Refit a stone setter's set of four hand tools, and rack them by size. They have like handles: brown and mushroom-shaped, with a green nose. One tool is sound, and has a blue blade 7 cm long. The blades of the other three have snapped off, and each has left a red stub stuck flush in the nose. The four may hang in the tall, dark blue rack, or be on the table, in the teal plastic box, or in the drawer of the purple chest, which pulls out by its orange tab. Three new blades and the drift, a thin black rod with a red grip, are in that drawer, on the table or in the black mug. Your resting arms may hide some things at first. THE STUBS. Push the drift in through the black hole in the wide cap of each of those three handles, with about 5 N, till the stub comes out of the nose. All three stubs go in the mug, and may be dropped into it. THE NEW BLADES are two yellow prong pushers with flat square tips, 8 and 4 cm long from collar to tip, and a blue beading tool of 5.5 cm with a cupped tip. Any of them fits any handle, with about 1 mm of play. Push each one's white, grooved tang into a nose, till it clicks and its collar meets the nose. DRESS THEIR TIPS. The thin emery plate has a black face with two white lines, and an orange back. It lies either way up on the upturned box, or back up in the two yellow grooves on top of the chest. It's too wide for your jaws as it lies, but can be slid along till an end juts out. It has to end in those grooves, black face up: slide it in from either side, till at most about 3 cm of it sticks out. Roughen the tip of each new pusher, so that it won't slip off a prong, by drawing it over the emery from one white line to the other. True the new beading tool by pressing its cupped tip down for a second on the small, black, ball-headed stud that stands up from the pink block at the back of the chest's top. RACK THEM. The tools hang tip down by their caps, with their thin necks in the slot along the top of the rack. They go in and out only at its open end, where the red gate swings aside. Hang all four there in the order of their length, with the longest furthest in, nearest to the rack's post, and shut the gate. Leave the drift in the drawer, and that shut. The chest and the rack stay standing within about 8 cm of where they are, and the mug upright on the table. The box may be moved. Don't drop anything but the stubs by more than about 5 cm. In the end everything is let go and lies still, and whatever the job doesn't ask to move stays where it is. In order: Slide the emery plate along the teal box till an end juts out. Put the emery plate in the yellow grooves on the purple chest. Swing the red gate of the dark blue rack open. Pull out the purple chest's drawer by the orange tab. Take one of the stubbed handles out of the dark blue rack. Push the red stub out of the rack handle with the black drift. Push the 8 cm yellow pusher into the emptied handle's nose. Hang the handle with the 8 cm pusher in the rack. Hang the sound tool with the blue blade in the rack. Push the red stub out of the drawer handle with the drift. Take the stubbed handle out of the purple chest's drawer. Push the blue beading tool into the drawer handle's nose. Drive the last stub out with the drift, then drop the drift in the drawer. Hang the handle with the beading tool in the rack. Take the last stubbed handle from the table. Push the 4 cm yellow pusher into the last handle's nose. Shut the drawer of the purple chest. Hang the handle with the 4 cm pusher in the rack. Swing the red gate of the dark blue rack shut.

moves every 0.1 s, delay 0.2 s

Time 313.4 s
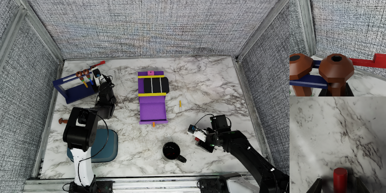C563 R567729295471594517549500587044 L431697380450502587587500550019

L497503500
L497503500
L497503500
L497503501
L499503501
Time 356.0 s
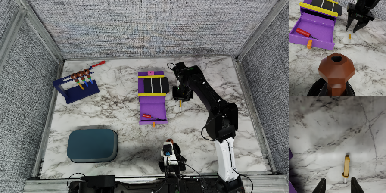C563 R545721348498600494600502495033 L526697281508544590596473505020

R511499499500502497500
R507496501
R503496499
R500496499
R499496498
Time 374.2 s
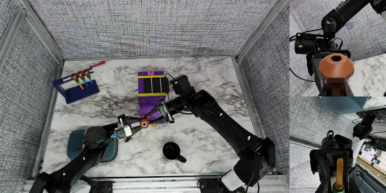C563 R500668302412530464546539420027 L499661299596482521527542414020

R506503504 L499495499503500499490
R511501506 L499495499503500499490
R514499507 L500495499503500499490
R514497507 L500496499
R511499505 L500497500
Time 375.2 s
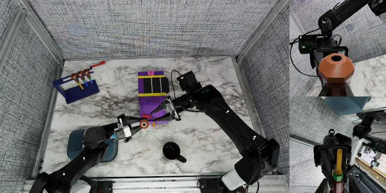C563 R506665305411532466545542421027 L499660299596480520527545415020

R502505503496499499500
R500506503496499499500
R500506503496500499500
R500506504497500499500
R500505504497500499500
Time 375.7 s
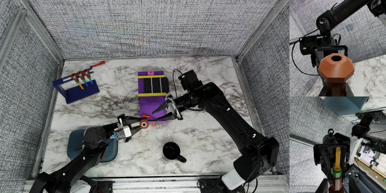C563 R507665305412532466546542421027 L499660299596480520527545415020

R499505503
R500503502
hold
hold
hold
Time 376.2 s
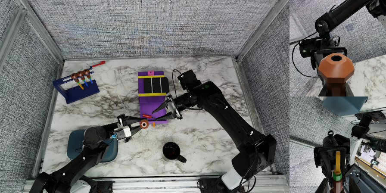C563 R507666305412532465546539420027 L499660299596480520527545415020

hold
L489500510498500501490
L478500521496500501490
L470500529494500501490
L478501518494502501490
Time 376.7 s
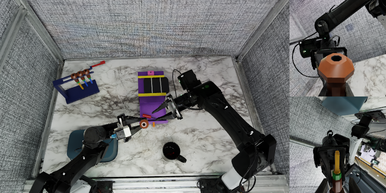C563 R507666305412532465546539420027 L496660302596481521528545415020

L480500513494504501490
L478498515493505501490
L474499523492504501490
L478502531490504502490
L487504532489505502490
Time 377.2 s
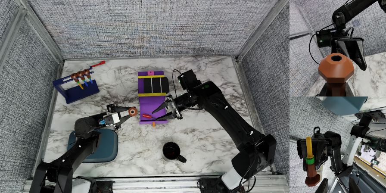C563 R507666305412532465546539420027 L485659314596483524529540413020

L493506533488505502490
L501509535488503502490
L507513537486503502490
L512516539485502502490
L515521540485501502490
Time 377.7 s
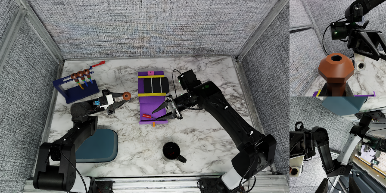C563 R507666305412532465546539420027 L482659329597487522525534409020

L519523539485501502490
L520524538486500502490
L523524538487499502490
L525524536487498501490
L527524535488498501490
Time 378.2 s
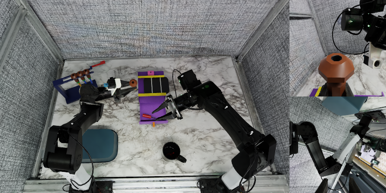C563 R507666305412532465546539420027 L489665344598492520522522405020

L531524531489498501490
L534523528490497502490
L536522524491497502490
L537521523491497502490
L537523523491497501490
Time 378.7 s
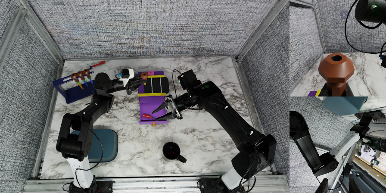C563 R507666305412532465546539420027 L502671355598495520520514403020

L536523523491497501490
L536524522491497502490
L534523520491497502490
L529521518492497502490
L524520515493498501490
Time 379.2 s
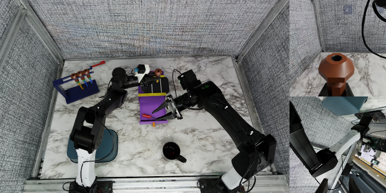C563 R507666305412532465546539420027 L517677362598498520520507402020

L514517511494498501490
L507519508495498501490
L503520505496498501490
L502520504496499501490
L502519503497499500490
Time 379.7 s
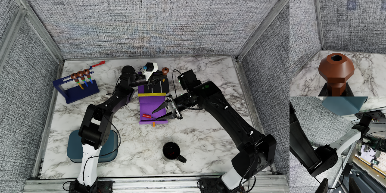C563 R507666305412532465546539420027 L523681366598499522522504402020

L502517501
L502515501
L502514500
L502515500
L502514499
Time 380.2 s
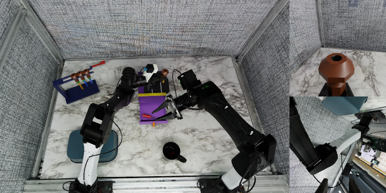C563 R507666305412532465546539420027 L523685367598500522522503403020

L502512499
L502510499
L502510499
L502510499
L502510499
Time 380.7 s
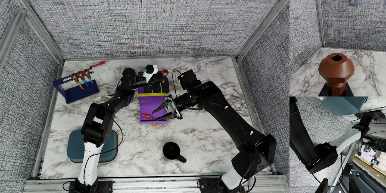C563 R507666305412532465546539420027 L523686367598500522522504403020

L502509499
L501507499
L500505499
L499503499
L499502500
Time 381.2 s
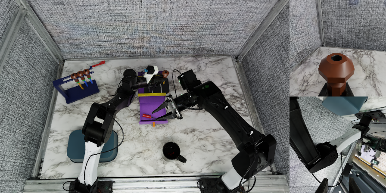C563 R507666305412532465546539420027 L524688367597500522522502403020

hold
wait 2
L500508499
L501515498500500499490
L501522498
L501524499
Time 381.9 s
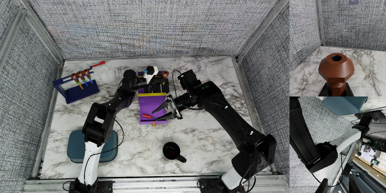C563 R507666305412532465546539420027 L524690366597500523523502403020

L501513499
L501507499
L501507499
L501507499
L501507499
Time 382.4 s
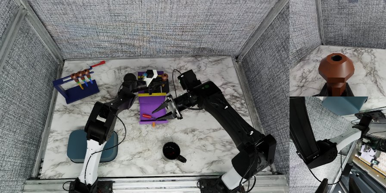C563 R507666305412532465546539420027 L524694366597498523523503403020

L501507500
L501507500
L501507500
L493506500
L486506501
L480506500
L478506499497501501490
L474506500496501502490
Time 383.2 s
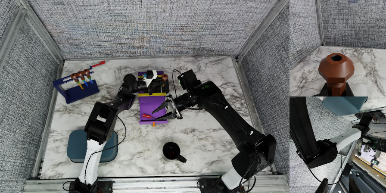C563 R507666305412532465546539420027 L523694366597496523523505403020

L471506501495501502490
L469506502494500503490
L469506502494500503490
L470507501494500503490
L471506501494501503490
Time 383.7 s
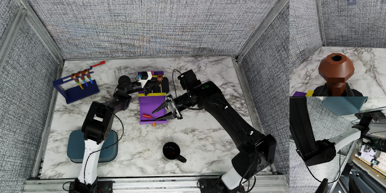C563 R507666305412532465546539420027 L516694365597495523523507403020

L477506500494501502490
L478506500494501502490
L479507500494501502490
L478506500494501503490
L480506501494500503490
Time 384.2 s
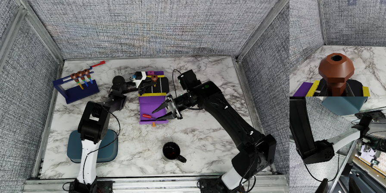C563 R507666305412532465546539420027 L510694365597495522523507403020

L482504501494500503490
L484502501494500502490
L484499500494501502490
L483498500494501502490
L484498500494501502490
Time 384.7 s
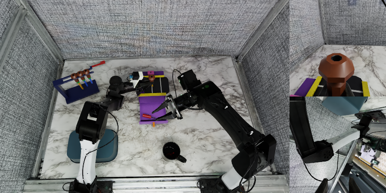C563 R507666305412532465546539420027 L507694365597495522523507403019

L487499500494500502490
L489499500495500502490
L491498500495500502490
L491498501496500502490
L491498501496500502490
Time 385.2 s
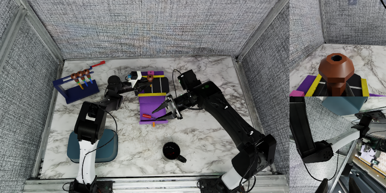C563 R507666305412532465546539420027 L505694365597496522523505403019

L492498500497501501490
L495499500
L499498500
L500498500
hold
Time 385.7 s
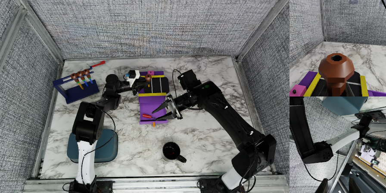C563 R507666305412532465546539420027 L503694365597499522522501403019

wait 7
L500491500
L501484500
L501484500
L501485500
L501485500504499499490
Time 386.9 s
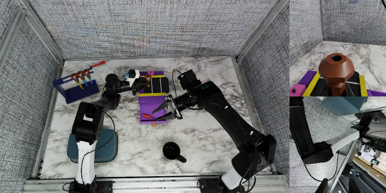C563 R507666305412532465546539420027 L503694365598500522522499402020

L502485500504499499490
L502485500505499499490
L502485500505499499490
L502485500505499499490
L502486500505500499490
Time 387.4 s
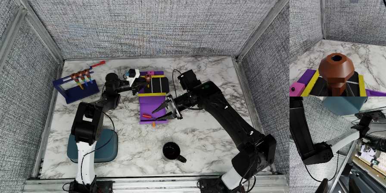C563 R507666305412532465546539420027 L503694365598501522522497402020

L502488500505500499490
L502492500504500499490
L502494500504500499490
L501494501503500499490
L500495501
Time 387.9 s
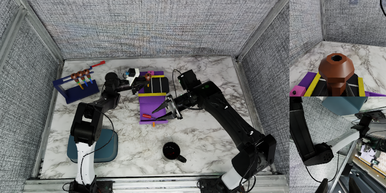C563 R507666305412532465546539420027 L503692365598500522522499402020

L500497501
L500498501
hold
hold
hold
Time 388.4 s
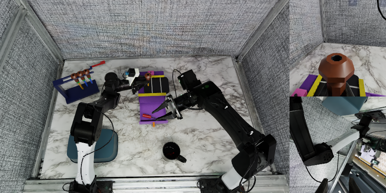C563 R507666305412532465546539420027 L503691365598498522522502402020

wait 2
L499483501499498500490
L498465502499496500490
L489466506499489500490
L481476509499482500490
L474496512497477500490
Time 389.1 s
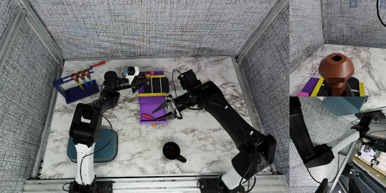C563 R507666305412532465546539420027 L502682365597497524525503403020

L469515515494474501490
L466519518494472501490
L466512517496471501490
L466505516498471501490
L466502516499471501490
